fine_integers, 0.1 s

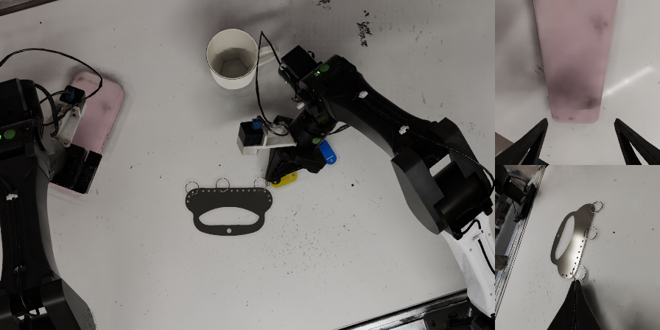R 329 -34 20, -42 67 -61, 85 7 -52, 1. L 442 293 68, 5 -3 -100, -60 -80 -1, 92. Camera 189 55 1197, 14 -4 -99, -29 -96 0
32949,-3413,2010,-16858,-14605,-1644,109,44242,29338,6831,29716,-9822,934,9170

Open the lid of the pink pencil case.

32949,-3413,2010,-16858,-14605,-1644,0,45573,28263,7465,29196,-9933,1755,9260
